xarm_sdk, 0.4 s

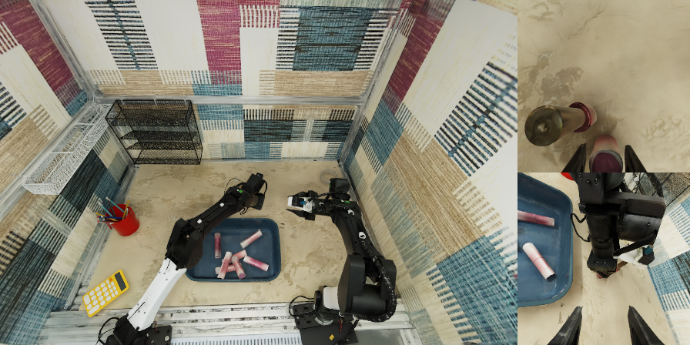R 331 -245 204, 51 74 -43, 82 -26 51, 44. L 473 -133 43, 50 -29 -82, -50 -87 0, 36. Camera -116 -48 911, 65 -10 -75, -14 -99 2
right.set_servo_cartesian([330.5, -245.1, 203.9, 130.4, -47.9, 113.4])
right.set_gripper_position(402)
left.set_servo_cartesian([472.8, -133.2, 43.3, -179.8, -35.4, -29.9])
left.set_gripper_position(324)

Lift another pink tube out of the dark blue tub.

right.set_gripper_position(398)
left.set_servo_cartesian([453.7, -120.7, 101.6, -179.1, -34.8, -34.0])
left.set_gripper_position(329)
